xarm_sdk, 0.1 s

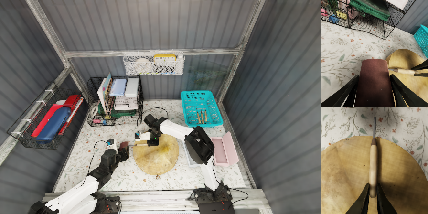R 306 32 65, -4 40 -92, 100 -1 -5, 14. L 278 200 84, 83 -18 -53, 0 -95 32, 66. Camera -100 -36 899, 65 -3 -76, -8 -100 -3
right.set_servo_cartesian([306.0, 31.8, 64.8, -177.0, -23.5, 88.1])
right.set_gripper_position(128)
left.set_servo_cartesian([278.1, 200.2, 83.7, 149.3, -51.8, 25.0])
left.set_gripper_position(625)

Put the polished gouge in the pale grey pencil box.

right.set_servo_cartesian([306.2, 32.0, 65.0, -177.0, -23.4, 88.1])
right.set_gripper_position(0)
left.set_servo_cartesian([281.7, 199.7, 85.0, 148.9, -51.9, 25.5])
left.set_gripper_position(475)
